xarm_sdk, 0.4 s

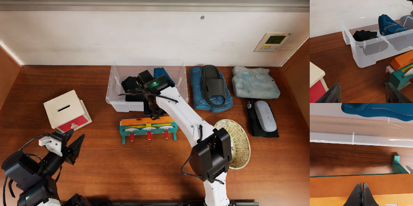R 376 -31 142, 12 -3 -99, 7 -100 4, 0. L 250 265 219, 88 -39 -27, -40 -92 1, 45. Camera 60 -15 820, 47 -1 -88, 0 -100 1
right.set_servo_cartesian([376.0, -31.4, 142.2, 177.5, -6.9, 4.2])
right.set_gripper_position(0)
left.set_servo_cartesian([249.7, 264.9, 218.8, 178.2, -74.5, -22.0])
left.set_gripper_position(397)

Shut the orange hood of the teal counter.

right.set_servo_cartesian([358.7, -29.2, 138.6, 179.0, -7.0, 4.3])
left.set_servo_cartesian([249.6, 264.9, 218.9, 178.4, -74.6, -22.3])
left.set_gripper_position(406)
